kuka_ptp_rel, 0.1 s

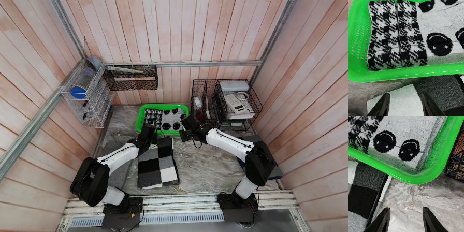R joints 41 95 73 -32 10 17, 347 -44 145, 54 24 -81, 36 -93 -4, 43. L joints -28 84 47 -8 -18 -10, 369 167 115, 74 -5 -67, -14 -99 -7, 41. Camera -128 28 887, 64 -1 -77, -3 -100 -1

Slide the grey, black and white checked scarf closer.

R: PTP_REL {A1 1.77, A2 -1.55, A3 -1.13, A4 -1.98, A5 2.11, A6 3.83}
L: PTP_REL {A1 0.58, A2 -1.50, A3 -1.52, A4 -0.04, A5 3.71, A6 2.79}
L: GRIP(42.1)
